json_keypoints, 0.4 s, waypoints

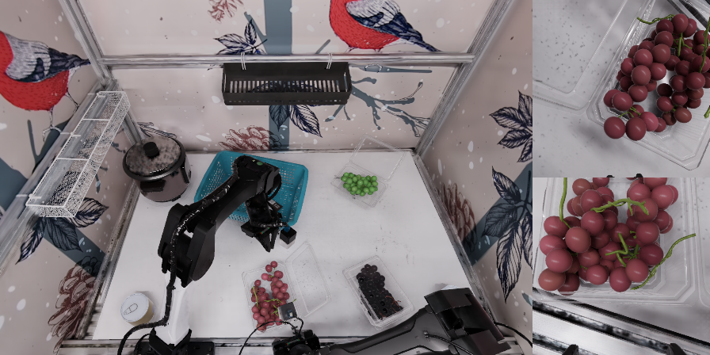R 27 13 90, 57 21 -79, 30 -95 -3, 48. L 249 57 136, -44 -23 -87, -68 72 15, 8. Camera -118 61 885, 64 0 -77, -1 -100 -1
{"right": {"points": [-42.2, -12.3, 185.3, 16.6, 45.2, 91.5, 36.9, -19.8, 89.1]}, "left": {"points": [301.6, 84.6, 239.9, 239.4, 66.8, 137.9, 258.1, 46.9, 133.7]}}

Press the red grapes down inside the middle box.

{"right": {"points": [-17.7, -9.3, 142.3, 41.6, 47.2, 48.0, 62.7, -18.6, 47.2]}, "left": {"points": [309.2, 73.6, 212.8, 248.4, 55.0, 110.0, 267.7, 34.8, 106.1]}}
